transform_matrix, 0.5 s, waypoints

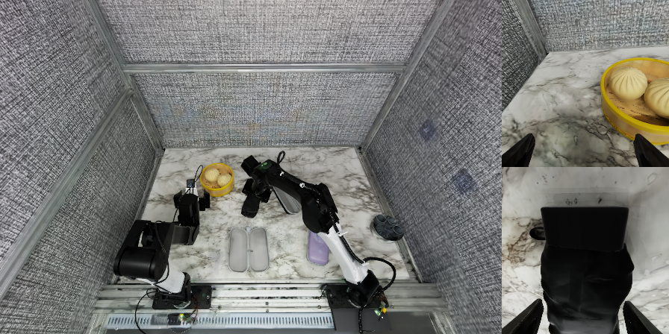R 400 46 39, 10 17 -98, -36 -91 -20, 74. L 383 315 108, 92 20 -34, 16 -98 -14, 92. Camera -125 60 905, 63 0 -77, 0 -100 -1
right matrix: 0.926 -0.364 0.098 0.400 -0.376 -0.911 0.172 0.046 0.027 -0.196 -0.980 0.039; gripper: 0.074
left matrix: 0.363 0.157 0.918 0.383 -0.079 -0.977 0.198 0.315 0.928 -0.144 -0.342 0.108; gripper: 0.092

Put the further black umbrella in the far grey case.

right matrix: 0.928 -0.365 0.071 0.398 -0.372 -0.912 0.174 0.047 0.001 -0.188 -0.982 0.024; gripper: 0.060
left matrix: 0.363 0.158 0.918 0.383 -0.078 -0.977 0.199 0.315 0.929 -0.144 -0.342 0.109
